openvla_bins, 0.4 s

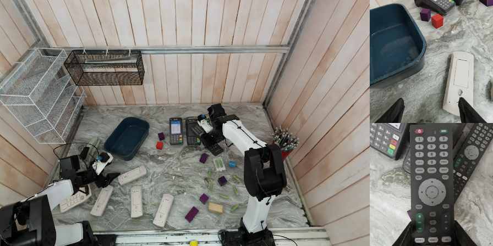R 114 88 953, -19 36 91, 84 -42 34, 50. L -325 207 903, 59 -10 80, 67 61 -42, 71. Camera 891, -1 -64 -77

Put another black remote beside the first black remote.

156 101 152 129 153 158 103 135 143 125 116 141 157 193
